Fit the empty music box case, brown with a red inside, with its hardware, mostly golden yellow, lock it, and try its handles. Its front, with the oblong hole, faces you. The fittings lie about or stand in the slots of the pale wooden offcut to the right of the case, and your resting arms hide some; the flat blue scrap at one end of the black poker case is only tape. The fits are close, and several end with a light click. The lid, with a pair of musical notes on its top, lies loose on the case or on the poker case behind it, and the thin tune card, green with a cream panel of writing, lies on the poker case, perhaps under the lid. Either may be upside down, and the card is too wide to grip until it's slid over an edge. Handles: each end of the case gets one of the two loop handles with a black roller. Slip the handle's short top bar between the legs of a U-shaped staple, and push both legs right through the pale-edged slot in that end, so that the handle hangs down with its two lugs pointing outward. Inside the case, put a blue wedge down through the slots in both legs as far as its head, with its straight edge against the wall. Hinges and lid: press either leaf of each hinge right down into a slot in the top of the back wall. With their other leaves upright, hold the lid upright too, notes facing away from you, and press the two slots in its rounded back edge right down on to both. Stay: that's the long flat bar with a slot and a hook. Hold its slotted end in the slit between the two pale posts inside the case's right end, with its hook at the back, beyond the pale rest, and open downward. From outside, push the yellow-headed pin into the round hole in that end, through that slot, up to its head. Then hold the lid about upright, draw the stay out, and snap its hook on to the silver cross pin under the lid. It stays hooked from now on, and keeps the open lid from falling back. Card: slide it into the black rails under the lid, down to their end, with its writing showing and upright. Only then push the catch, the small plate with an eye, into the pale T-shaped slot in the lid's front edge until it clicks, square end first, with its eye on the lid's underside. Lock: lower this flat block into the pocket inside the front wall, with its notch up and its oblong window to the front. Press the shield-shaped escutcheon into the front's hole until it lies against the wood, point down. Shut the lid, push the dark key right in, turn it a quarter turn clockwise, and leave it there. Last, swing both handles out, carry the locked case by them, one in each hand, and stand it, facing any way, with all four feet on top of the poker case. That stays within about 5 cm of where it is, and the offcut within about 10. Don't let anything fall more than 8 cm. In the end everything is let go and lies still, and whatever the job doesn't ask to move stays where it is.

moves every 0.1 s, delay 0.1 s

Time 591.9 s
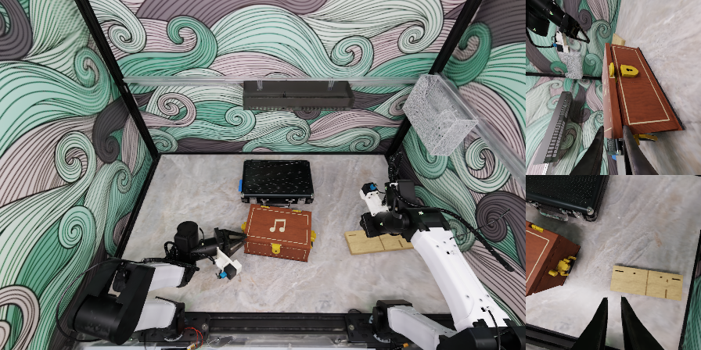C549 R581676349488587548597500525019 L487689343591522537485597479025

L488492505507497501500
L490492505507497500500
L493493505506498500500
L496498504504498501500
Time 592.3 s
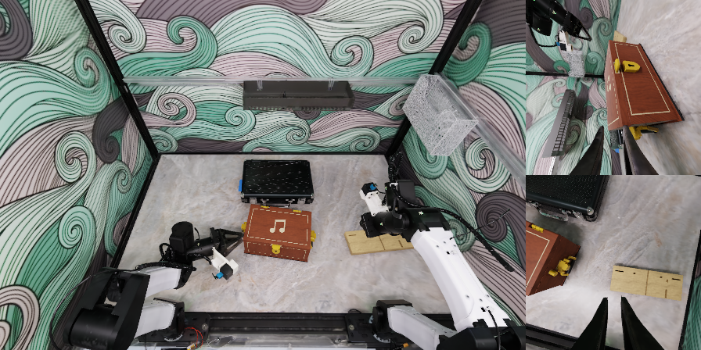C549 R581676349488587548597500525019 L484687343590520538486597482025

L496499504503498501500
L496499505503497501500
L496499505503497501500
L497499504503497501500
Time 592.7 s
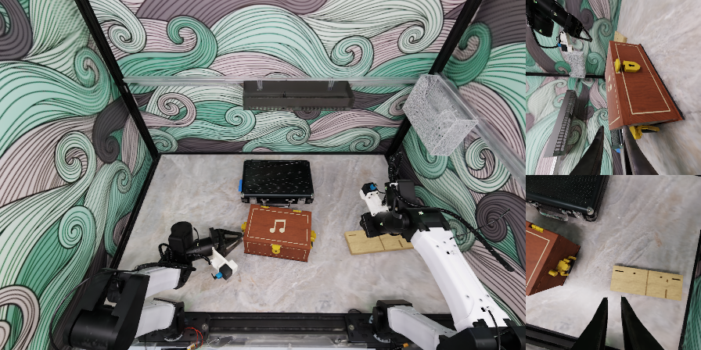C549 R581676349488587548597500525019 L484687343590520538486598483025

L498499504502498501500
L498499504502498501500
L498499504
L499499503
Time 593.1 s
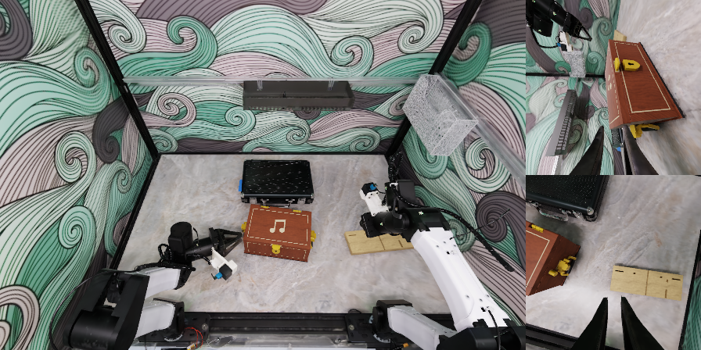C549 R581676349488587548597500525019 L483687343590520539485598484025

L499499502
hold
hold
hold
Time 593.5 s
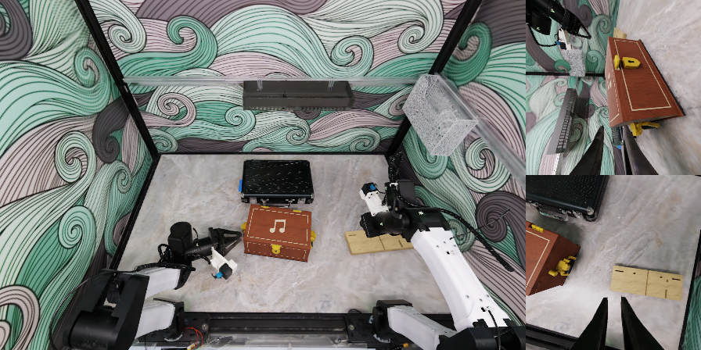C549 R581676349488587548597500525019 L483687343589520540485598485025

R492504489495495503500 L491490496
R484508477490490506500 L481480491
R477511467486485508500 L480481487492499499500
R474512461484483509500 L486491484482500497500
R472512458483482511500 L496509483471500496500
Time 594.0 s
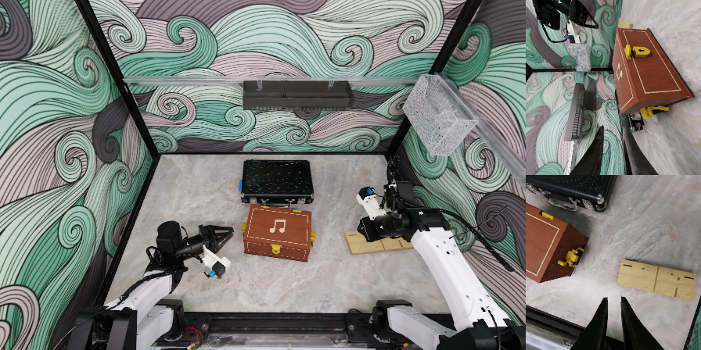C549 R577678344480590540595507532019 L476679344587517547486599490025

R470513456482482512500 L500518484466499495500
R470514454482482513500 L501518485465497494500
R469514453482482513500 L500514488466494494500
R472511458483485512500 L499510491468492495500
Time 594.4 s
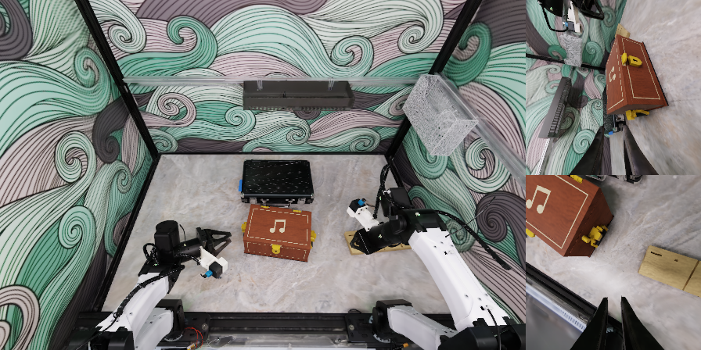C549 R569682332465591521587523544019 L475683340586526544490593465025

R475508463485487511500 L499509493468491496500
R481505472489490510500 L498510493468490496500
R485504477490492508500 L499511492468490496500
R489503482492494506500 L499512491468489497500
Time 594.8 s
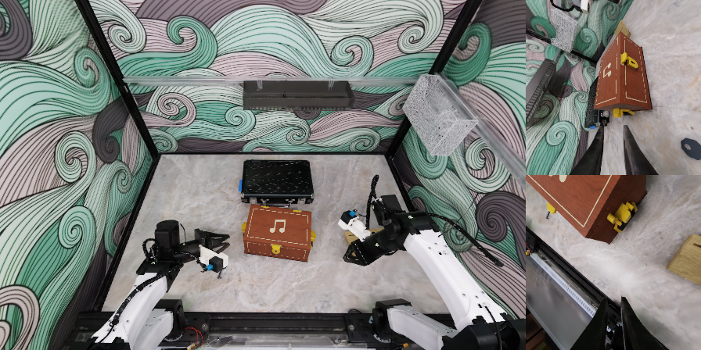C549 R563684323455589506579536550019 L474685339583535544497581441025

R491501486494495505500 L499511491469489497500
R493501489495497503500 L498509492470488497500
R495501491496497502500 L498509492470487498500
R496501492496498502500 L498509491471486498500
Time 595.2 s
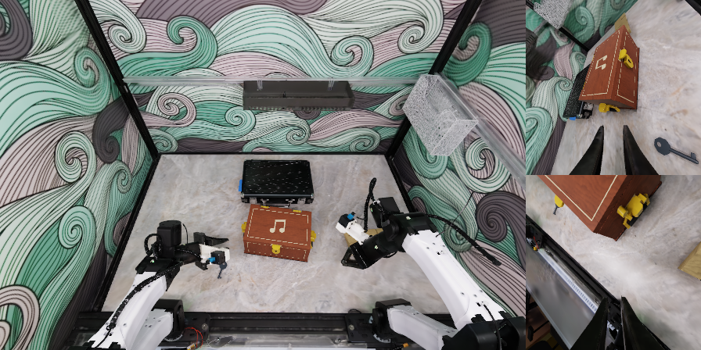C549 R561685321452588502576541551019 L473688337578545543506563423025

R497501493496498502500 L498509491471486499500
R497500493496498502500 L498509491472485499500
R498500494497498501500 L497509492472484500500
R498500495497499501500 L497508492473483500500
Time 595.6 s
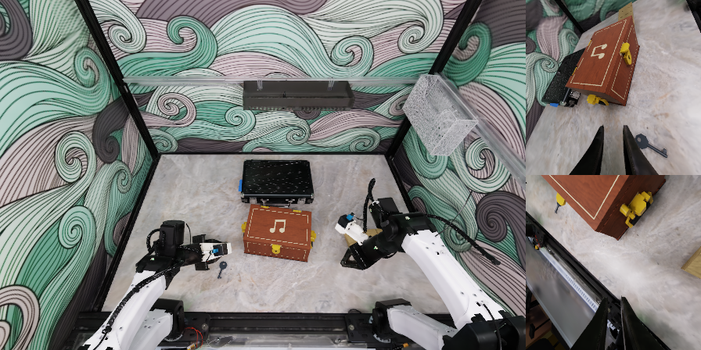C549 R561685320451587501575542551019 L472691335573555541517543412025

R499500497 L497509492473483501500
R499500498 L496509492474482501500
L496509492474481502500
L495510492475480503500
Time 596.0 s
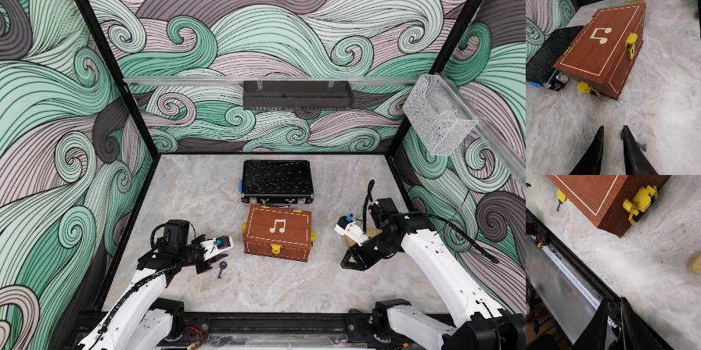C549 R560685319450587498574544551019 L471693333565565538531523408025

L496509492476480503500
L495510492477479504500
L494510492477478504500
L494509492478477505500
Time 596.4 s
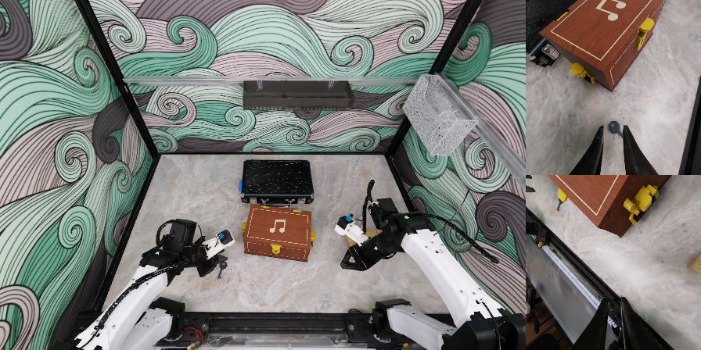C549 R560685319450587498574544551019 L470696331556575534546506412025

L494509493480476506500
L494508493481476507500
L493509493482475507500
L492509494484474508500
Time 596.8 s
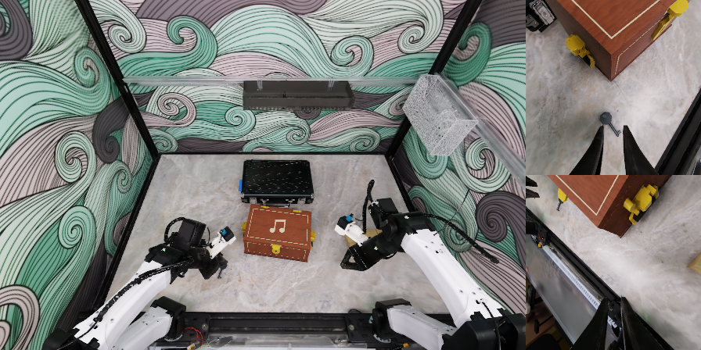C549 R560685319450587498574544551019 L469700329545584530563494423025

L492509493485473509500
L491508493487473510500
L491508494489472510500
L490508495491471511500
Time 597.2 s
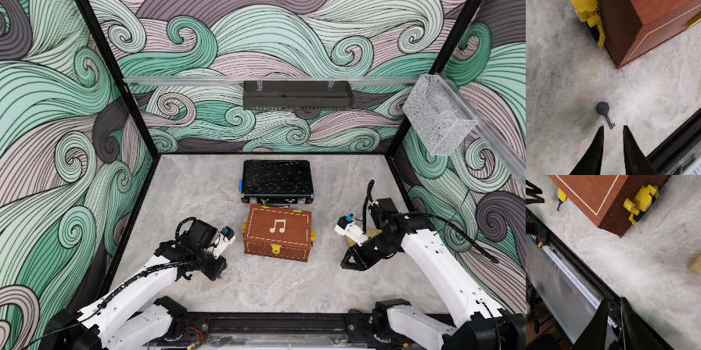C549 R560685319450587498574544551019 L467703326530592526579491440025

L490508495492470511500
L490508496495475510500
L491507498497480507500
L492506499499485506500
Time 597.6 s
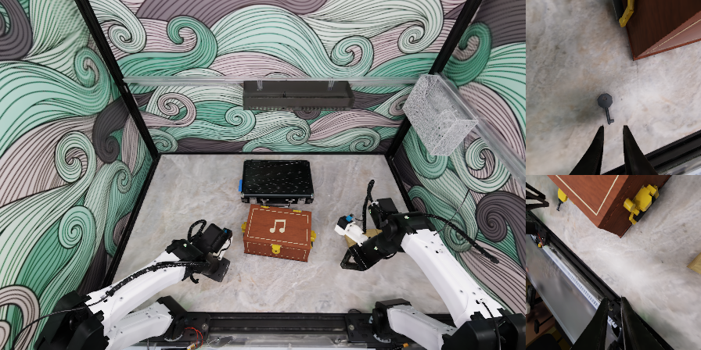C549 R560685319450587498574544551019 L466707324516596524591495459025

L493508498499488505500
L495510497498490505500
L495510497498492505500
L495509497498494505500
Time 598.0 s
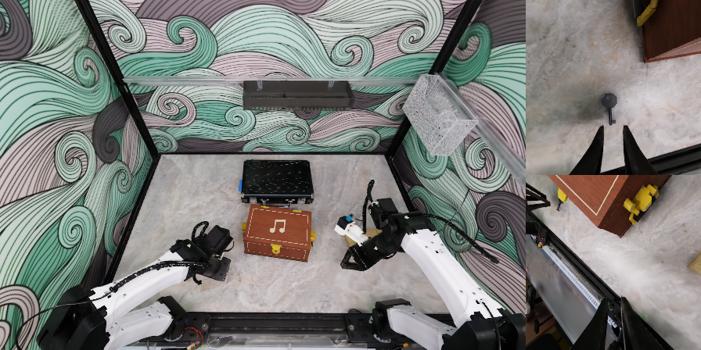C549 R560685319450587498574544551019 L465708324511596526595497469025

L495507497499496504500
L495505496499498503500
L495505496499499503500
L495505496498499503500
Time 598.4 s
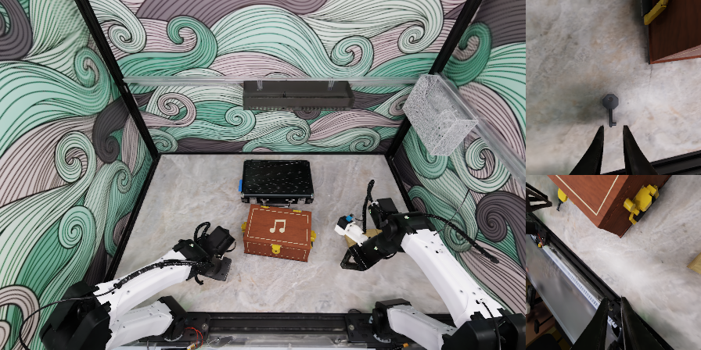C549 R560685319450587498574544551019 L465709325509596526596498472025

L495504496499499503500
L496504496499499503500
L496503496
L497502497
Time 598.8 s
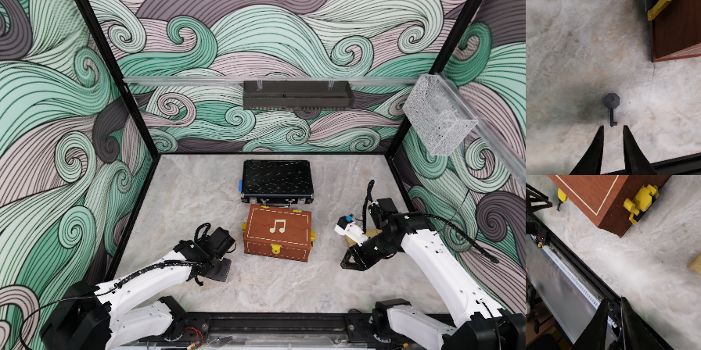C549 R560685319450587498574544551019 L465709324508596526596500473025

L498501498
L498501498
hold
hold
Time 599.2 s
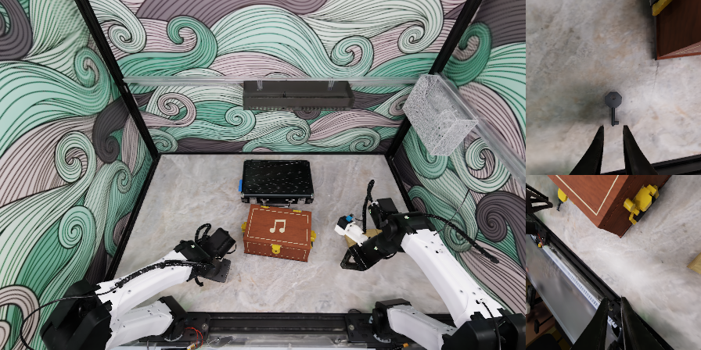C549 R560685319450587498574544551019 L464710324506597525596501474025

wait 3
L501506501
L500511502
L501513503
L502510505
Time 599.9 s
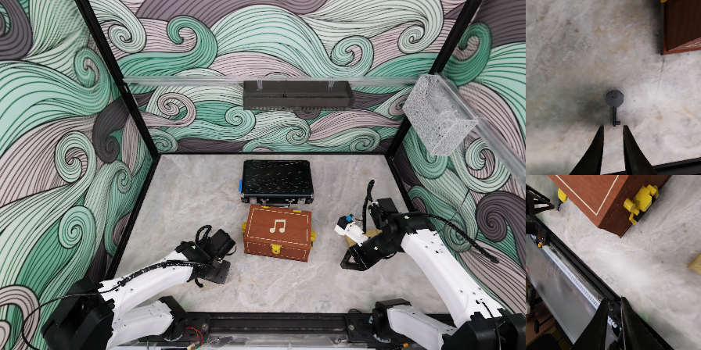C549 R560685319450587498574544551019 L463712323505597523596502474025

L505507506502501498500
L505506506502501497500
L504507505502501498500
L504508505502501498500
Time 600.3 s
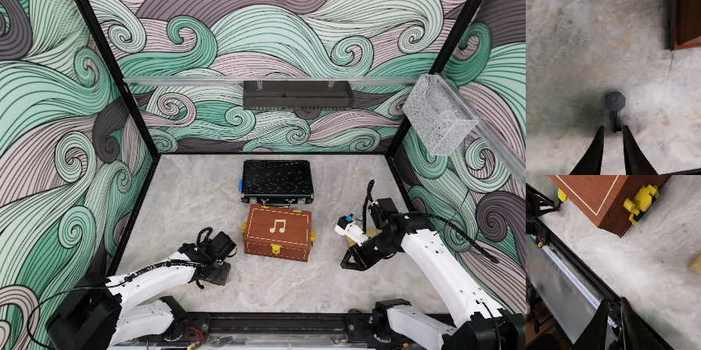C549 R560685319450587498574544551019 L463715323504597523596502474025

L504507505502501498500
L504504505502501498500
L504500505502501498500
L503500504
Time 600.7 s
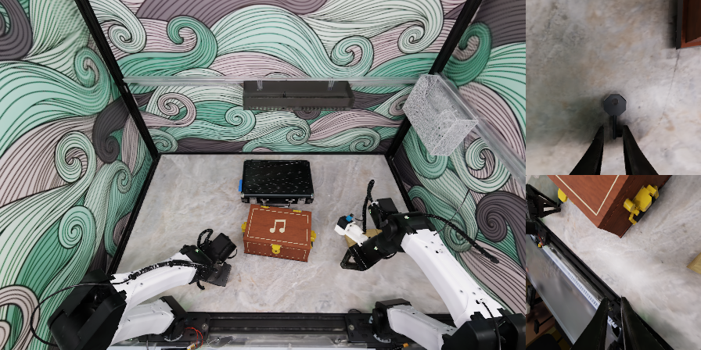C549 R560685319450587498574544551019 L464717323505597524596502474025

L502500503
L502500503
L501500502
hold
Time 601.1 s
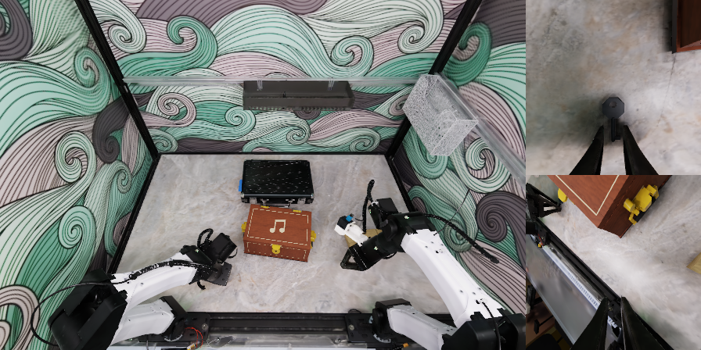C549 R560685319450587498574544551019 L464717324506597525596501473025

hold
hold
hold
L500500499499500500475
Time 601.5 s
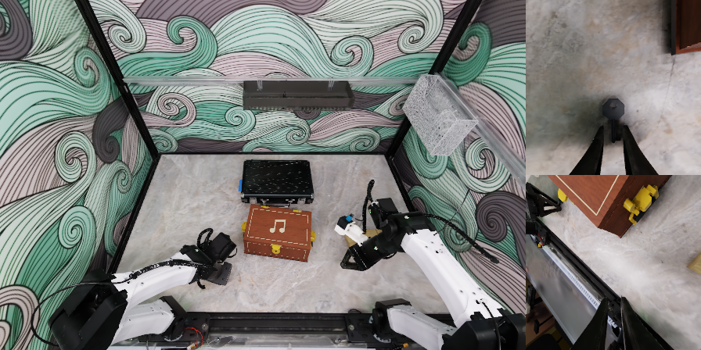C549 R560685319450587498574544551019 L464717324506597525596501473025

L500500499500500500475
L500500499500500500491
hold
hold
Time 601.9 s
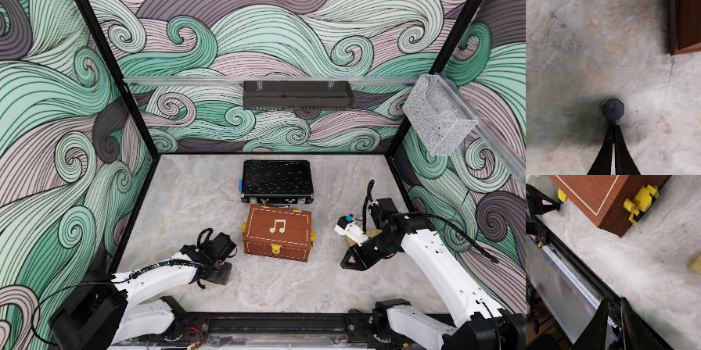C549 R560685319450587498574544551019 L464717324506597525596501473004

hold
L500494499
L499488499
L500482499
L502476502
L504479504
L503485504
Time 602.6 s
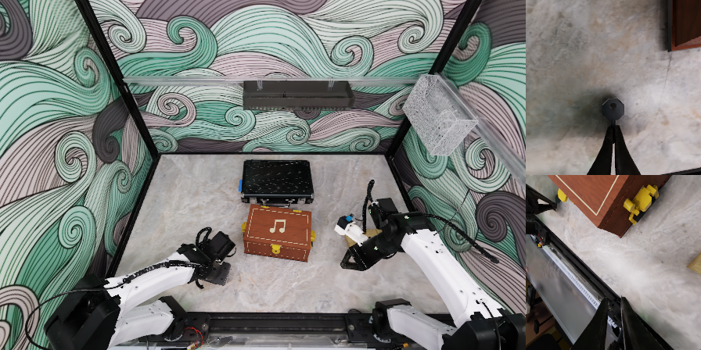C549 R560685319450587498574544551019 L464714323506597524596501473004

L502492502
L502493502
L504493504
L504492505
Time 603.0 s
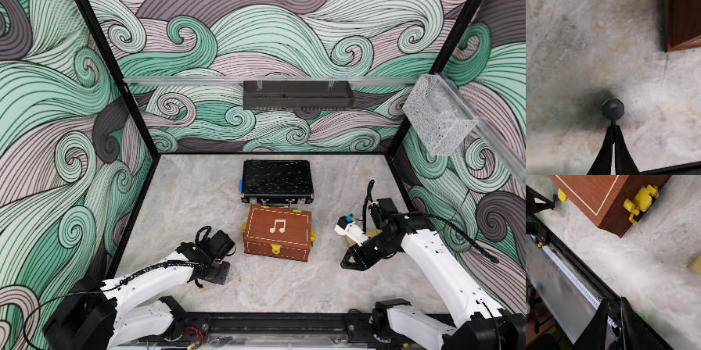C549 R560685319450587498574544551019 L463713323505597523596502473004

L504493505
L504494504
L502497502
hold
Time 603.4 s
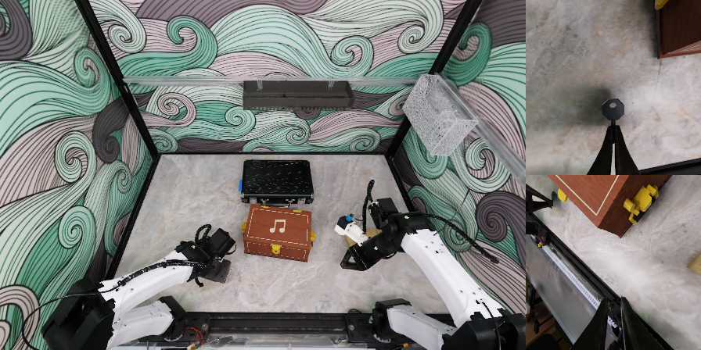C549 R560685319450587498574544551019 L464711324506597525596501473004

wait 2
L504497500503507499496
L508494500507514497496
L513492500510520496496
L517494498511523496496
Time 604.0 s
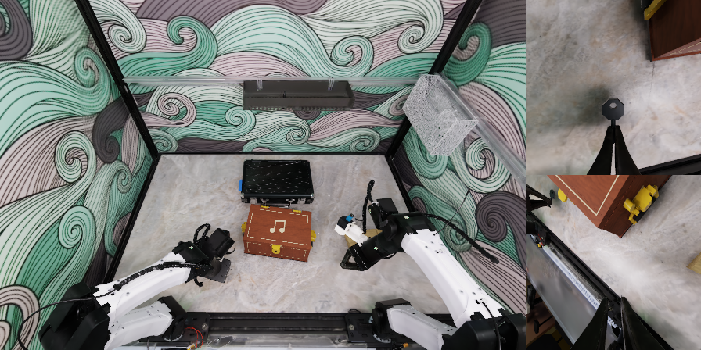C549 R560685319450587498574544551019 L465709325510595529594500467004

L521499496511524498496
L526500496511524498496
L532500498513523497496
L536498500514522496496
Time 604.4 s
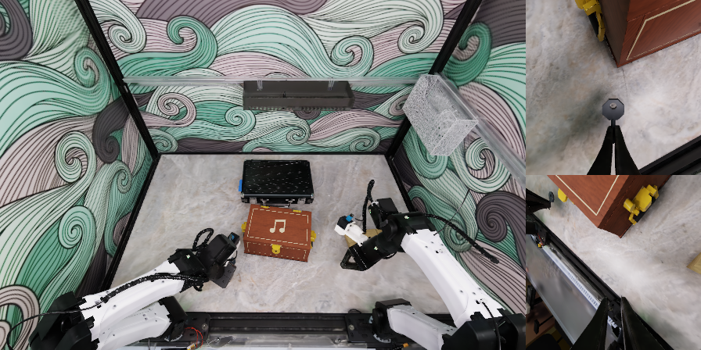C549 R560685319450587498574544551019 L473706323522591535584501446004

L540498502516521496496
L543498503517520496496
L546499504517519496496
L547498505517518496496
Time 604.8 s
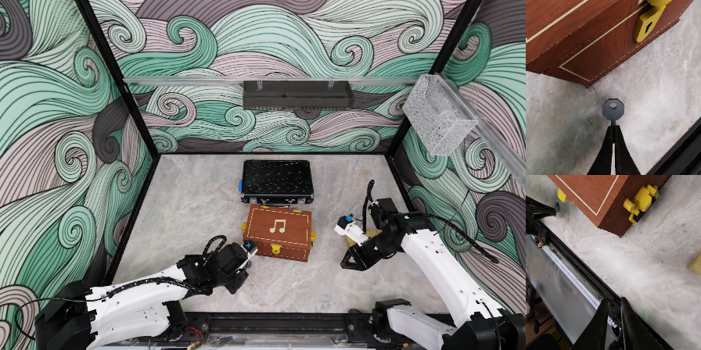C549 R560685319450587498574544551019 L485705322534585539569506428004

L536497506514513496496
L537495506515512495496
L542493506516513493496
L539494505514512494496
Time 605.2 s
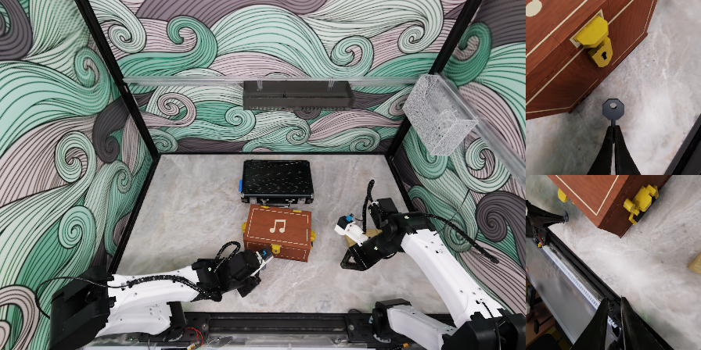C549 R560685319450587498574544551019 L496706321542580542556513418004

L542492506515512493496
L546489506516513492496
L544488506515512492496
L548486505516513491496
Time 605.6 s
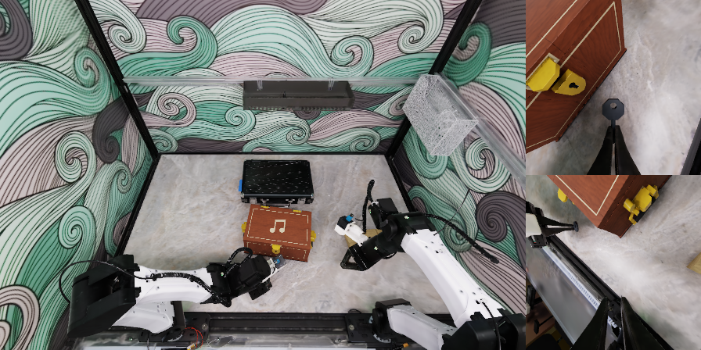C549 R560685319450587498574544551019 L507707320550575543545521413004

L551484505518513490496
L545486504516512491496
L546486504517512491496
L548485504518513490496
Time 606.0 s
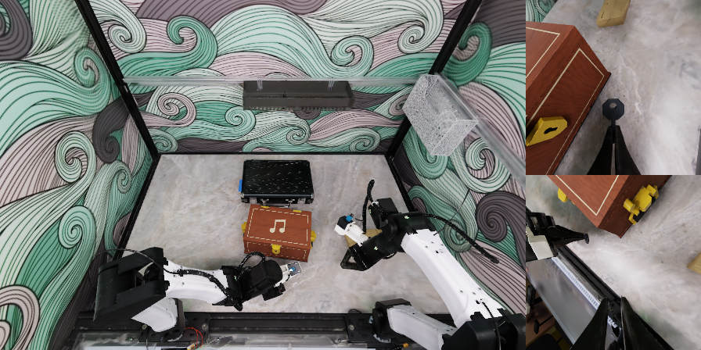C549 R560685319450587498574544551019 L518707320558568544534529411004

L541486503515511491496
L543485502516513490496
L543484502518513489496
L537486501515511490496
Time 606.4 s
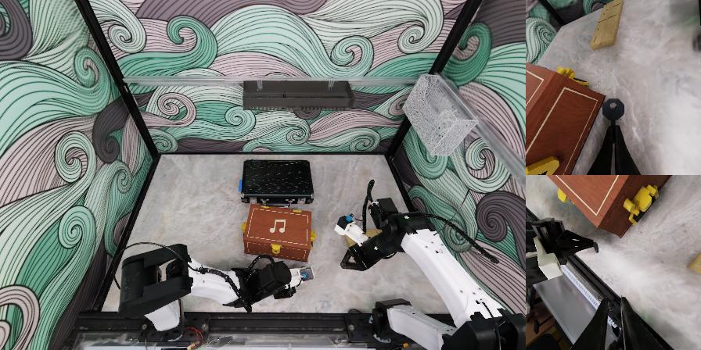C549 R560685319450587498574544551019 L529707321566560545525540412004

R497504500 L535487498515512490496
R495508500 L533485498515512490496
R495510499 L533486498515512490496
R495514498 L529488497515513490496
